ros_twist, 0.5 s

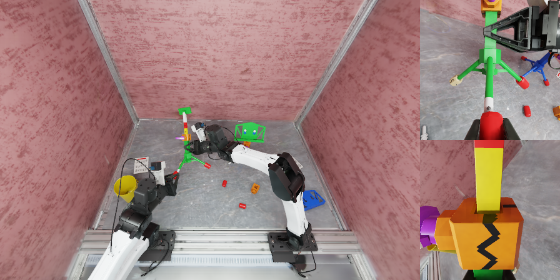R 379 171 192, 25 88 -39, 64 -46 -62, 20. L 223 212 188, 84 -40 -36, -24 -88 41, 22. Camera -120 75 863, 63 -2 -78, 0 -100 3

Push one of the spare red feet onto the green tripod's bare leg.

right_twist: {linear: {x: 0.001, y: -0.001, z: 0.004}, angular: {x: 0.00, y: -0.01, z: -0.01}}
right_gripper: {position: 0.001}
left_twist: {linear: {x: 0.003, y: 0.000, z: -0.001}, angular: {x: 0.00, y: 0.00, z: 0.00}}
left_gripper: {position: 0.000}
